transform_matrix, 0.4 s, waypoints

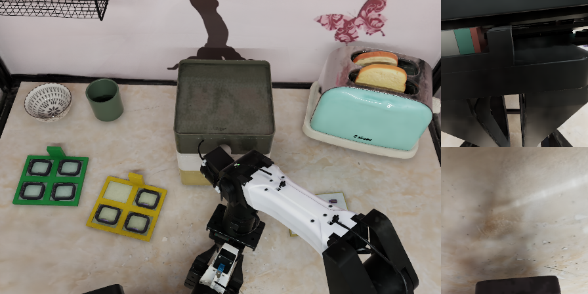R 273 -29 50, -25 15 -96, -40 -92 -4, 13. L 264 -26 53, 88 -40 -26, -44 -89 -12, 49. Camera 5 0 867, 54 -1 -84, 1 -100 2
right matrix: 0.881 -0.401 -0.250 0.273 -0.375 -0.916 0.146 -0.029 -0.288 -0.035 -0.957 0.050; gripper: 0.013
left matrix: 0.186 -0.439 0.879 0.264 -0.221 -0.890 -0.398 -0.026 0.958 -0.120 -0.262 0.053; gripper: 0.049

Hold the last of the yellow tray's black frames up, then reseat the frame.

right matrix: 0.882 -0.400 -0.250 0.278 -0.370 -0.915 0.159 -0.029 -0.292 -0.048 -0.955 0.038; gripper: 0.000
left matrix: 0.188 -0.439 0.879 0.262 -0.224 -0.890 -0.397 -0.025 0.956 -0.122 -0.266 0.058; gripper: 0.034
